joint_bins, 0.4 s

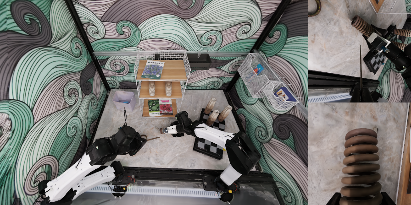R joints 39 100 60 -19 -10 -65, 303 -14 71, 29 47 -84, 89 19 42, 48. L joints -48 42 56 -61 0 -91, 141 146 246, 47 -52 -71, 48 -52 70, 3. Camera -101 60 897, 61 7 -79, 8 -100 -2

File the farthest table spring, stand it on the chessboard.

140 89 118 107 148 104 61 128 128 128 128 128 128 0
